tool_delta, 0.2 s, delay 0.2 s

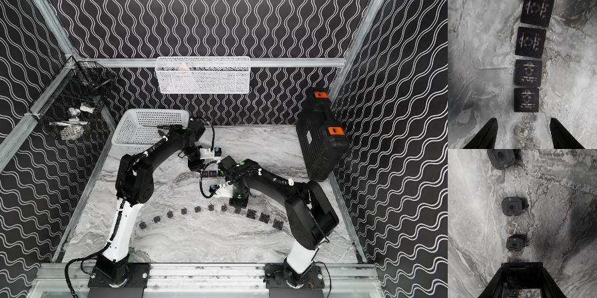R 58 805 374, -1 100 4, 21 -4 98, 37. L -101 813 554, 27 96 4, 11 1 -99, 56. Camera 879, 0 78 63, 100 0 0

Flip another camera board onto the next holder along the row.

R496493506504497501495 L495504508497497500501
